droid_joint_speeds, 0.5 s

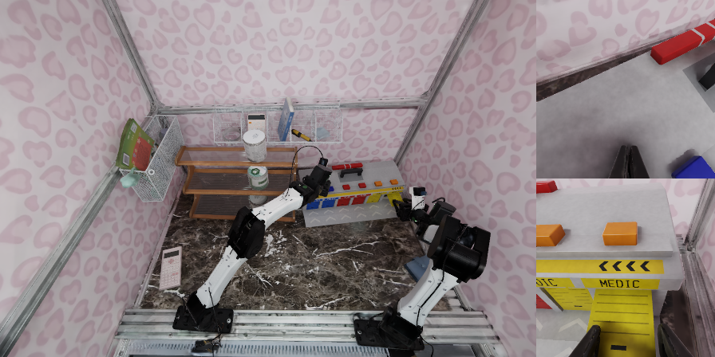R joints -32 115 56 33 -43 -15, 476 -459 89, 91 25 -33, 24 -97 -6, 43. L joints -44 142 130 -25 -19 -13, 524 -113 150, 77 -29 -57, -35 -94 -1, 0. Camera -133 25 898, 66 9 -74, 8 -100 -5

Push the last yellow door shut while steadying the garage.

[0.11, 0.33, 0.06, 0.22, 0.30, 0.14, 0.51, 0.00, 0.00, 0.00, 0.00, 0.00, 0.00, 1.00]
